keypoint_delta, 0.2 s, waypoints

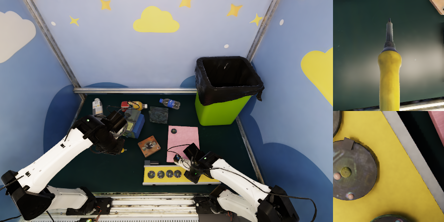R 130 827 260, -19 97 12, 51 0 86, 39. L -224 666 310, 2 99 14, 98 0 -17, 14. Camera 879, 1 77 64, 100 -1 0

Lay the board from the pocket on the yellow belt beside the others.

R500509498497498510487498497 L500500500487500502514500497
